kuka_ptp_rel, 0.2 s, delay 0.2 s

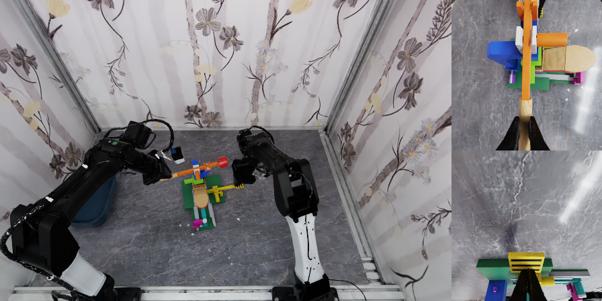R joints 19 129 105 -64 -20 96, 402 -106 55, -9 32 -94, -97 -23 1, 0. L joints -17 93 84 -56 22 53, 347 135 202, 24 -46 -86, -95 -28 -12, 8. Camera -128 -65 903, 64 0 -77, 0 -100 0

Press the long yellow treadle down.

R: PTP_REL {A1 -0.06, A2 0.51, A3 -1.01, A4 0.78, A5 0.13, A6 -0.14}
L: PTP_REL {A1 0.12, A2 -0.07, A3 -0.16, A4 0.14, A5 0.26, A6 0.03}
L: GRIP(7.0)
